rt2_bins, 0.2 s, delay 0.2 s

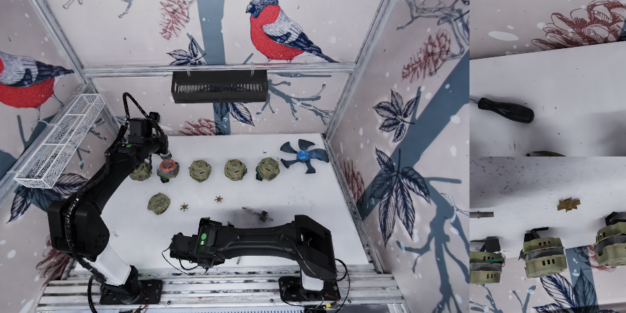R 181 4 161, 76 -8 -65, 20 97 13, 64. L 494 240 250, 80 -3 -60, -9 -99 -7, 7. Camera -121 -56 880, 64 0 -77, -2 -100 -1

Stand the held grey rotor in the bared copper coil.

0 128 128 128 128 128 128 80 128 128 128 128 128 128 255
